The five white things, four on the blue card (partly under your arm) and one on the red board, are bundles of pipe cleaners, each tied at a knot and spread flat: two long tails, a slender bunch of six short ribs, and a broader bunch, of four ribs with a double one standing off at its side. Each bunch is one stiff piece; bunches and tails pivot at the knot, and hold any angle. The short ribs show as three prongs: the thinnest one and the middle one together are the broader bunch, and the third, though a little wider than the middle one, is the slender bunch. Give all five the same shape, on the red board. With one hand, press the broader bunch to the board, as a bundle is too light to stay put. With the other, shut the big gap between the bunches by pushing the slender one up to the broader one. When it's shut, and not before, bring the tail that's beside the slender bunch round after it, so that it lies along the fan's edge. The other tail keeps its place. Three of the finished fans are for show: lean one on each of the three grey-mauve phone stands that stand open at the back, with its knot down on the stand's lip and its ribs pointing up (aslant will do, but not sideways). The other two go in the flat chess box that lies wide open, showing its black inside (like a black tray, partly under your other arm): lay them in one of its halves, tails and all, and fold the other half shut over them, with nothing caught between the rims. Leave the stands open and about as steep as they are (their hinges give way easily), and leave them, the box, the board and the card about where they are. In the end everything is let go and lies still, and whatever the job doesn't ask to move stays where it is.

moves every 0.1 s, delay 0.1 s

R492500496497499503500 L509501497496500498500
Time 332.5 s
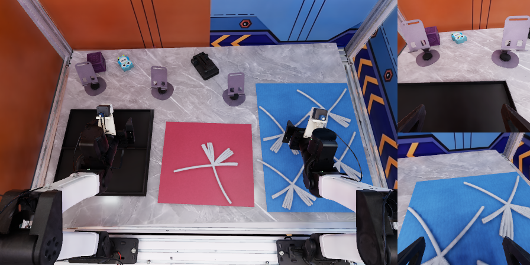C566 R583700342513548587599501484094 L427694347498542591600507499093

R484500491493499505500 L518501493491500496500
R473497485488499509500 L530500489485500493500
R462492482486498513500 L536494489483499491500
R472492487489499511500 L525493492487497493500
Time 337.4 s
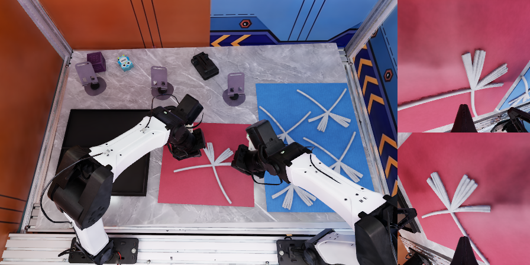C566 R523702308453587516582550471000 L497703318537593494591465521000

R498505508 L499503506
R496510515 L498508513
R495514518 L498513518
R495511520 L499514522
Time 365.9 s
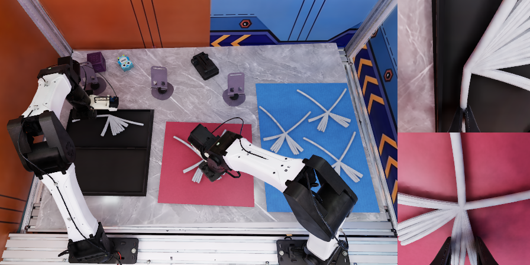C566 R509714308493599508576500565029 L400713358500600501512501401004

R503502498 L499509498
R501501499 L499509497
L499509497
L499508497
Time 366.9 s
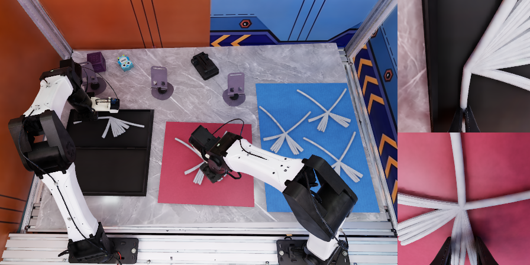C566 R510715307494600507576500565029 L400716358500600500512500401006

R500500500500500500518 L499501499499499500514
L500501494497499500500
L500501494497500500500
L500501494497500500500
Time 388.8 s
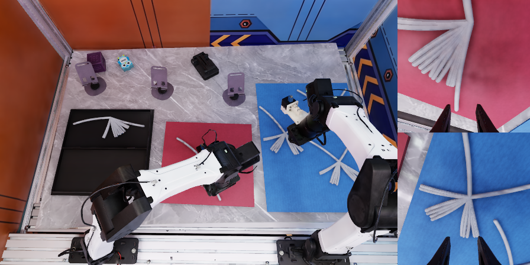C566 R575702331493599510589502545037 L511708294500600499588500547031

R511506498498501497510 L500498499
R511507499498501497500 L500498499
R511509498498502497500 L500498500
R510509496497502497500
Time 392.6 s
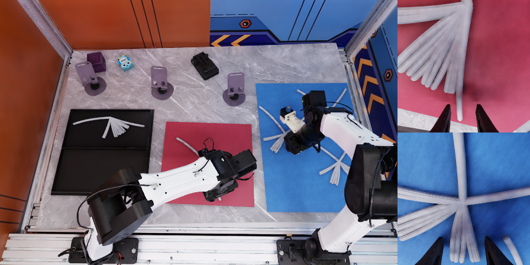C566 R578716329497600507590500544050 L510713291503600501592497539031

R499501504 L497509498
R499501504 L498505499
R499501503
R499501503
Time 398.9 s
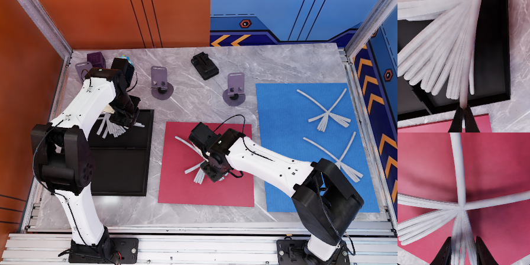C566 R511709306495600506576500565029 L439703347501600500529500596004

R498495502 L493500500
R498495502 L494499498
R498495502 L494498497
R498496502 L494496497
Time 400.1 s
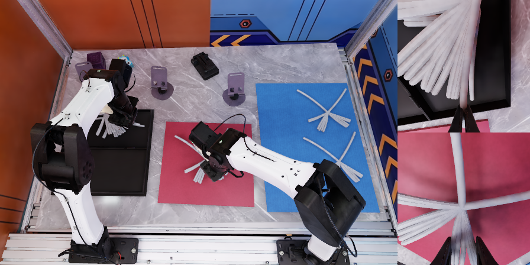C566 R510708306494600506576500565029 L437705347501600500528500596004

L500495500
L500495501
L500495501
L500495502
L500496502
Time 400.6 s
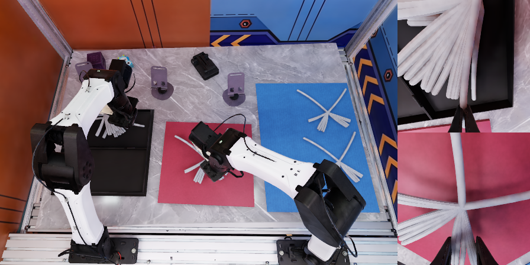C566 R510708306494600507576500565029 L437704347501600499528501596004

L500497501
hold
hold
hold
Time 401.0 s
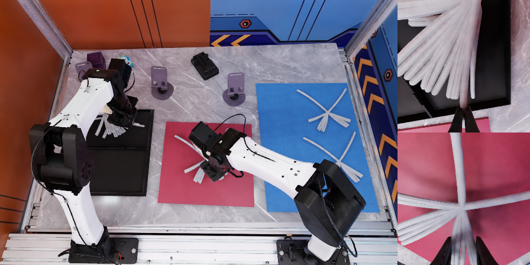C566 R510708307494600507576500565029 L437704347501600500528500596004

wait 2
R500505500 L501508501
R500509500 L503515501
R500510500 L503516501
R502513498 L503518503
R504517497 L503518505
R505519496498500498490 L503519504
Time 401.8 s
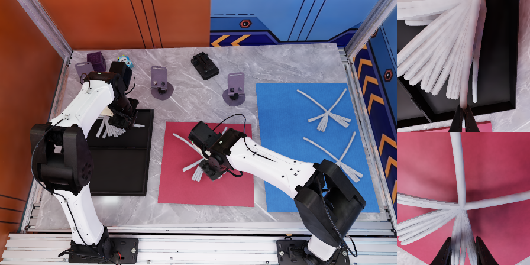C566 R509708308492599509576501565029 L437706347501600500528500596004

R504517496498500497490 L503518503
R504517496497500497490 L503519502
R504518497497500497490 L503520502
R505520496497500497490 L503522501
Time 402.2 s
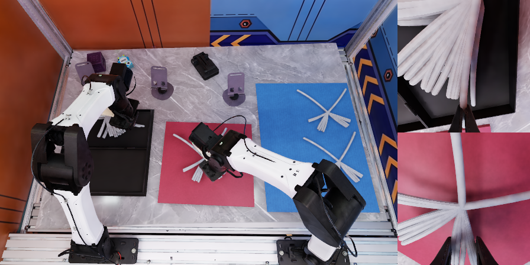C566 R509709308491599509576501565029 L437708347501600502528498596004

R505522495497500497490 L503523501
R506523495496500496490 L503522501
R506521495496500496490 L503520500
R506519495496500496490 L503519499497500500497
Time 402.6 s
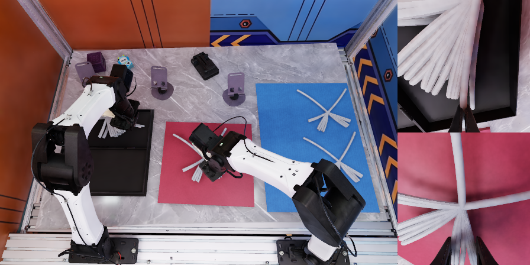C566 R509710308490599510576501565029 L438709348501600503528497596004

R506517495496500496490 L503519498497500500497
R506517494496500496490 L503519498496500500497
R506517494496500496490 L502518498496500500497
R506515495497500496490 L502515499497500500497
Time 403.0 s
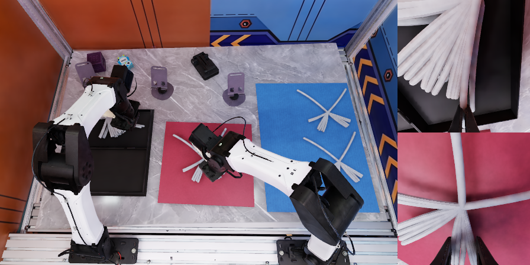C566 R509712308491599509576501565029 L438711348501600502528498596004

R504510496498500498490 L502508500
R502504499 L502502501
R500500500
hold
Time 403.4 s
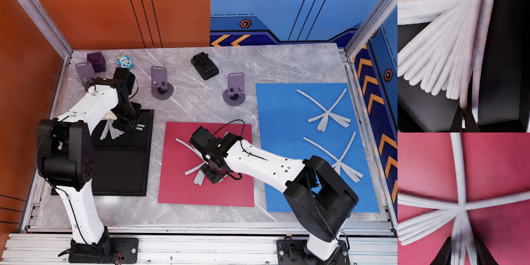C566 R510715307494600507576500565029 L438714348501600500528499596004

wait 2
R500499500500500500520 L500500499500499500514
R500499500500500500520 L500500499500499500511
R500499500500500500518 L500500499500500500508
hold
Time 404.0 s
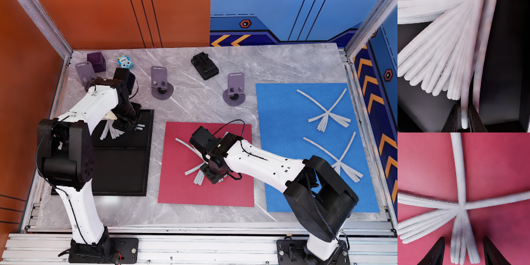C566 R510715307494600507576500565047 L438714347501600500527499596015

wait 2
R499493501501500501500 L500493502502500500500
R497487502502500503500 L500487504503500500500
R495478504504500505500 L501478505506500500500
R494469506506500507500 L501470507508500499500
R493462507508500509500 L502461506508500499500
R493459507508500509500 L503455504507500499500
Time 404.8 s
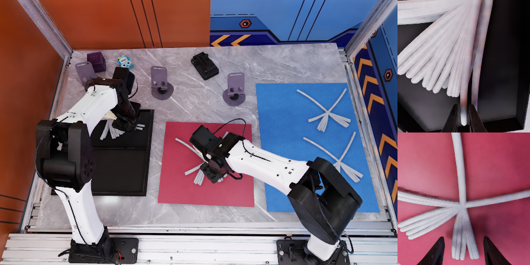C566 R509711307491599509576501565047 L438712348501600502527497596014

R498470506506499510500 L514459494506506498500
R504481505504498510500 L526464486507512496500
R505489504503497508500 L525472485506512496500
R505492505502497509500 L530481480506515495500
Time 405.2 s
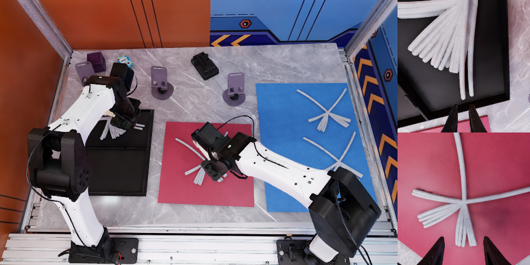C566 R509705308484598514575503566047 L441704346503600507531493595014

R501490506503496511500 L531489481507517494500
R500489506503496511500 L532493480507517494500
R500487507504496512495 L537490482509519493500
R499487507504495513495 L540487484511519492500
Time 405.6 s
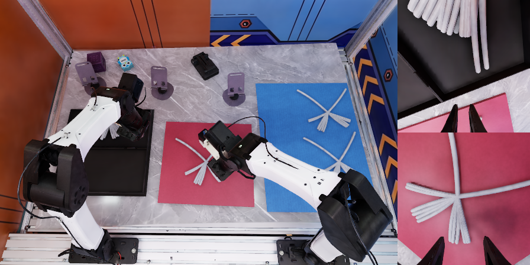C566 R513705309478597514574507567046 L449704336508599507544491589014

R499488506504495512500 L537487486511518492500
R499488506504495512492 L538488485511519492500
R499487507505495513492 L539489484511519491500
R499488506504495513500 L537490485510518492500
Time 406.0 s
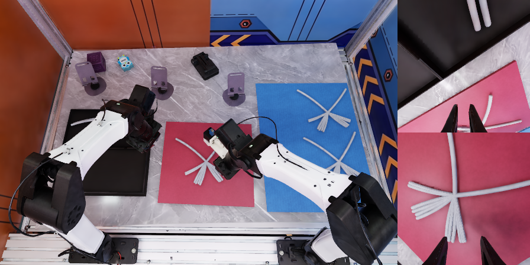C566 R515705309471595514572512568038 L460704328514598510558484580014

R500487506504495513492 L539489484510519491495
R498487507505494514492 L540488484511519491495
R498487506505494513495 L538489484510518491500
R499489506505494514492 L539488483510519491500
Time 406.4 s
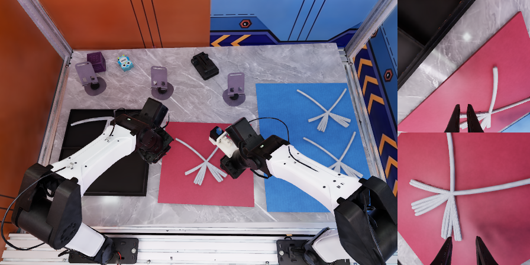C566 R518705310462591514569518570028 L471704318523597511572476565009

R498489506505494515492 L541488484511519490500
R498490506505494515495 L539489484510518490500
R496492506505494512491 L537491485510517490500
R493493506505495509492 L533491490509515491500
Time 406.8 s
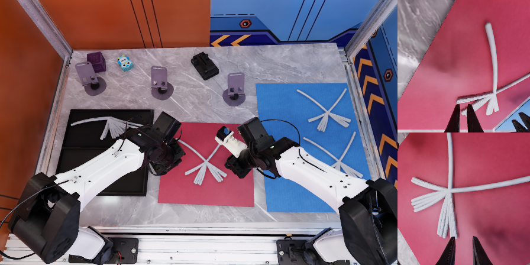C566 R520706311454588513566524572019 L480705312529595511579470553009

R493494505505496507500 L529492492509513491500
R495497504504497506500 L525491495509512492500
R496498504503498505500 L521491497508510492500
R496499504503498504487 L517492501507507493490
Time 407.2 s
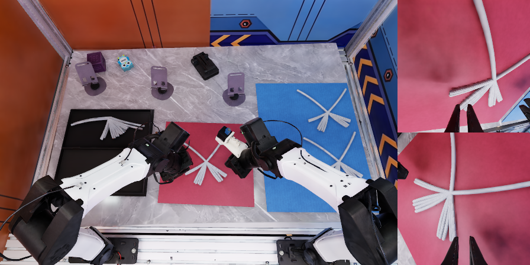C566 R520706311451586514563525574013 L486707307534594510584465542009

R496499504503498504487 L514493503506505494490
R496501503502498504500 L512495504505504495500
R497503502502498503500 L511497503505503495500
R496504503501499503500 L510500503504503496500
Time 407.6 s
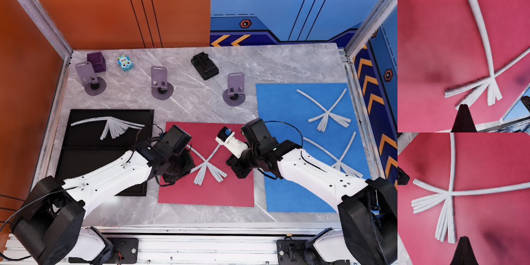C566 R519707311450585515563524574000 L488707306536592512584462539000

R497504503501499503500 L509502502504503496500
R497503503501499503500 L509500503504503496500
R497501502501499503500 L509499503503502497500
R497499502501499503500 L508497503503502497500
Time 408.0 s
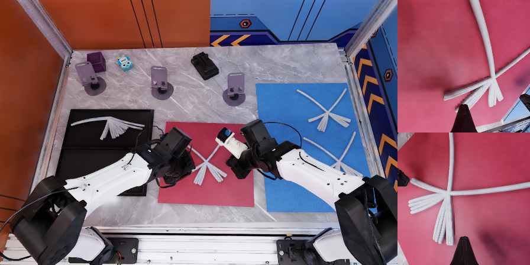C566 R519708311450585515562524574000 L489709306537592512584461538000

R497499502501499503500 L508496504502502497500
R497499502501499503500 L507496504502502497500
R497499502501499503500 L507497504502502497500
R497499502 L506497503502502498500
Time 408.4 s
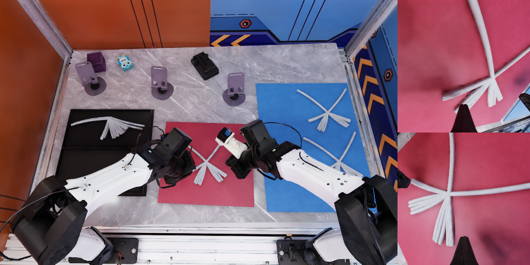C566 R519708312449585515562524574000 L489709306538592513584460538000

R498499501 L505497503502502498500
L504497502
L503498501
L502498501
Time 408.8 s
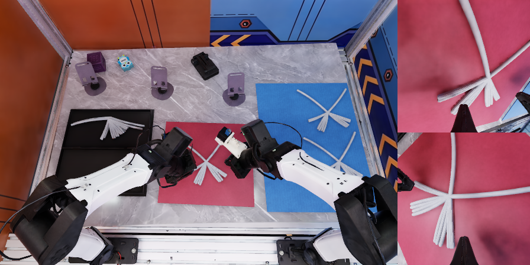C566 R519708312447584515561525575000 L490709307540591514583458536000

L501498500
L501499501
hold
R501506500 L501504501
R501511501 L502509501
R501513501 L502512501
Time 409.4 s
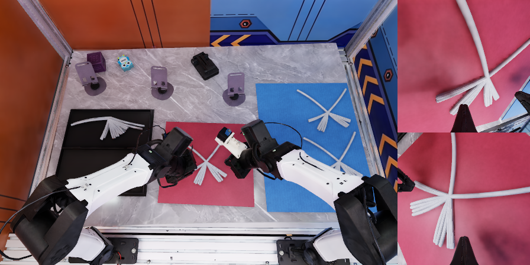C566 R519709312447584515561525575000 L491709307540590514583457535000

R500511501 L500513500
R499508502 L499513498
R498505503 L497512497
R498506503 L497513496
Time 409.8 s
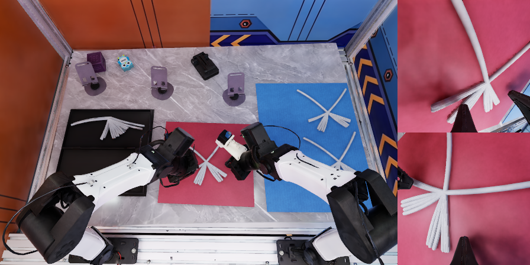C566 R519713312448584514561525575000 L492711308541590514583457535000

R499507502 L496513497
R499507501 L496513496
R499504501 L496511496
R499501502 L496508496
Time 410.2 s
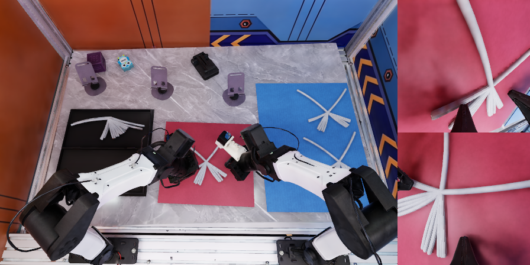C566 R519715312447584515561525575000 L492713308541590514583457535000

L496506497
L495506496
L495506495
L495507495
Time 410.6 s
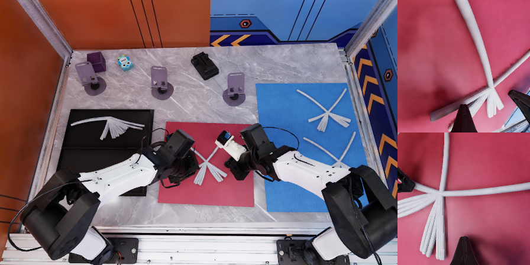C566 R519715312447583515561525575000 L492714308541590515583456534000

L495506496
L496505496
L496504496498499502500
L495504496498499502500
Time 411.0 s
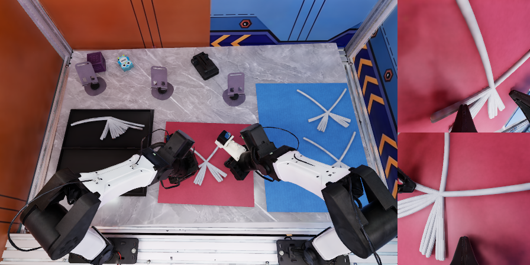C566 R519715312447583515561525575000 L492714308542590515583456534000

L496504496498499502500
L496504496498499502500
L496504496498499502500
L496503496
L496503496
L497503497
L497503497
R499499495 L497503497
R498498490 L497502497
R495498485 L497503497
R493497480 L497503497
R488498476 L497503497
R486498477 L497502497
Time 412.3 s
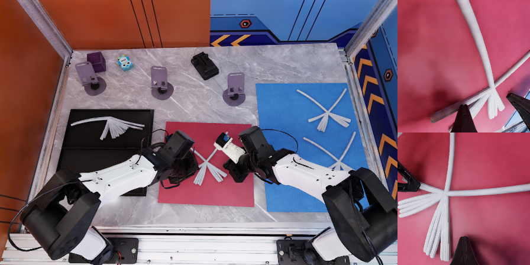C566 R517715310447583516560524576000 L492714308542590515583455535000

R486497480 L497503497
R486498480498502499500 L497503497
R485497480498503499500 L498502497
R485497480498503500500 L497503497
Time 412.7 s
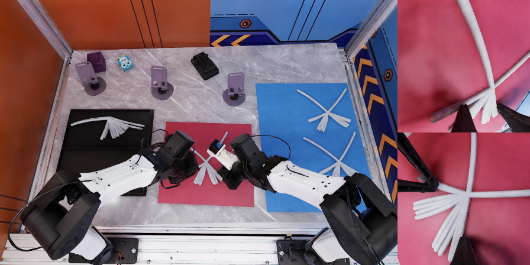C566 R512715305447583515560524577000 L492714308542590515583455535000

R486497482498503500500 L497503497
R487497485498503500500 L497503497
R492497489499503500500 L497503497
R496497493 L497503497
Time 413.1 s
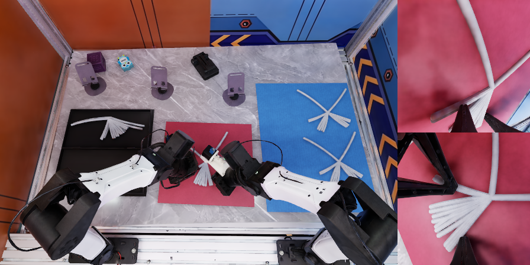C566 R508715301448584515560524576000 L492714308542590515583455535000

R501495496 L498502497
R504493499 L497502497
R508486501 L497502497
R510479503 L497503497
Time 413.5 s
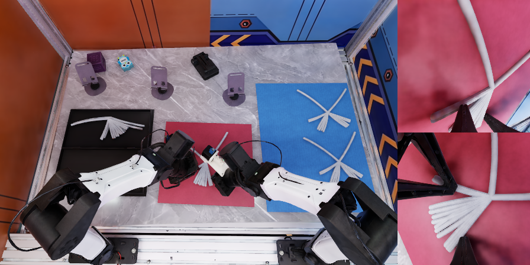C566 R508715301448584516561524575000 L492714308542590515583455535000

R511475508 L497503497
R507472515 L497503497
R500468527502498503500 L498502497
R497466534502498504500 L497503497
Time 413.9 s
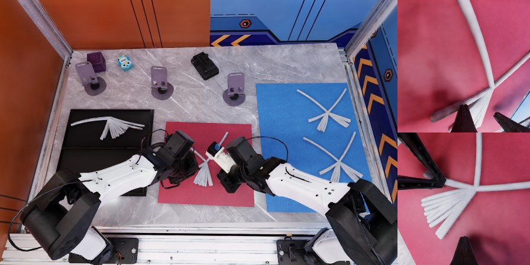C566 R512712303451586514563524573000 L492714308542590515583455535000

R491471535502497504500 L497503497
R488481529500497502500 L497503497
R484490522499497501500 L497503497
R481490522 L497503497
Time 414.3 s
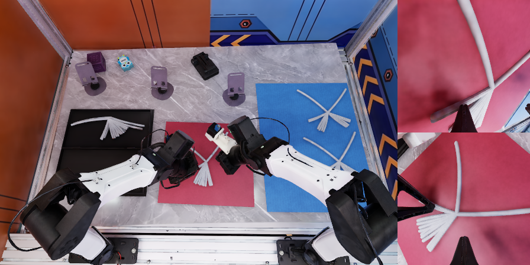C566 R511706316449585516563524574000 L492714308542590515582455535000

R478489524 L497503497
R477488525501499503500 L497503497
R478490523501499503500 L497502497
R480493520 L497503497
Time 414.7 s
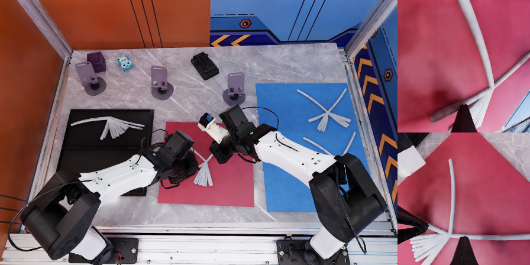C566 R505706324450585516563524574000 L492714308542590515582455535000

R485499512 L498502497
R489504506 L497503497
R492501501 L497502497
R492501502502499503500 L497502497
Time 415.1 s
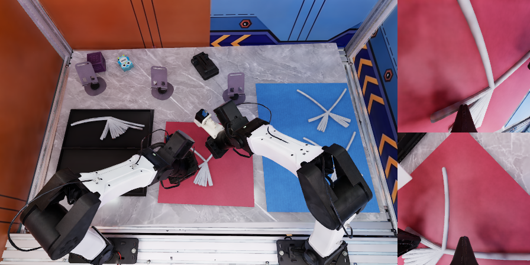C566 R503709327450585515563524574000 L492714308542590515582455535000

R492501501502499503500 L497503497
R493503500501498503500 L497503497
R494503499501499503500 L497503497
R494502499501499503500 L497503497
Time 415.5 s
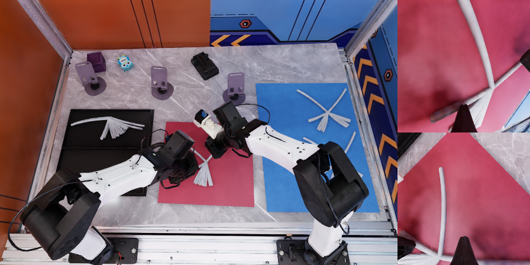C566 R503711328450585515563524574000 L492714308542590515582455535000

R494502499501499503500 L497503497
R493502500501499503500 L497503497
R493503499501499503500 L497503497
R494500499501499503500 L497503497
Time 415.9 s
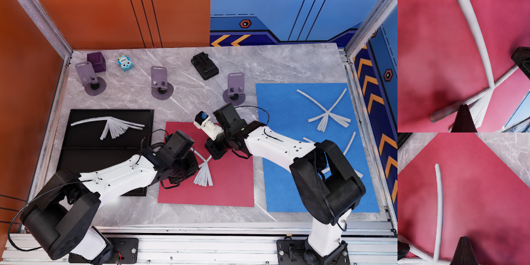C566 R503714328450585515563524574000 L492714308542590515582455535000

R494497499501499503500 L498503497
R494495499501499503500 L497503497
R494496499 L497503497
R494496498 L497502497
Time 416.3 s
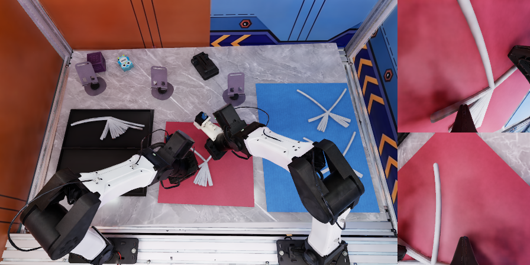C566 R502715328449585516563524574000 L492714308542590515582455535000

R495496498 L497502497
R496496498 L497503497
R497496499 L497503497
R498497499 L497503497
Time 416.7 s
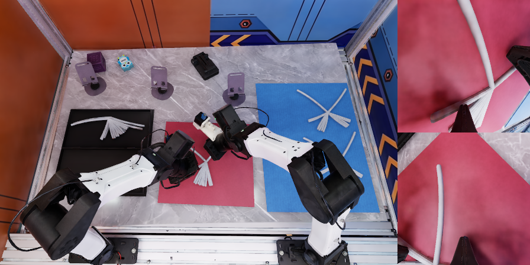C566 R501715328448584515562525575000 L492714308542590515582455535000

R499497500 L497502497
R499497500 L497503497
R500497501 L497503497
R500497501 L497503497
R500497501 L497503497
R500497501 L497502497
R500497501 L497503497
R500498501 L497503497
R500497501 L497503497
R500498501 L497503497
R500498501 L497503497
R500498501 L497503497
R500498501 L497503497
R500498501 L497502497
R500498501 L497503497
L497503497
L497503497
L497503497
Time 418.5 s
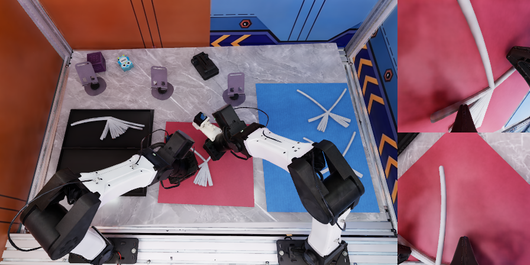C566 R501714328447584515562525575000 L492714308542590515582455535000

L497502497
R505499498 L497502497
R510499496 L497503497
R517500492 L497503497
R520503489 L497503497
R521504488 L497503497
R520504488 L497503497
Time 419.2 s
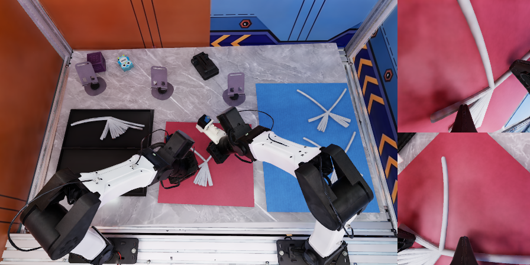C566 R506714324448584515563526574000 L492714308542590515582455535000

R517503487 L497503497
R516503485 L497503497
R514504483 L497503497
R513505482 L497503497
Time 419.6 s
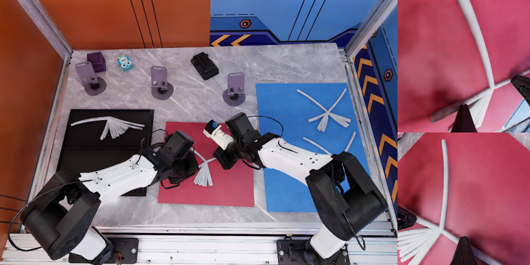C566 R510713319448584515562526574000 L492714308542590515582455535000

R511505481 L497502497
R509505480 L497502497
R506506478 L497502497
R504506478 L497503497
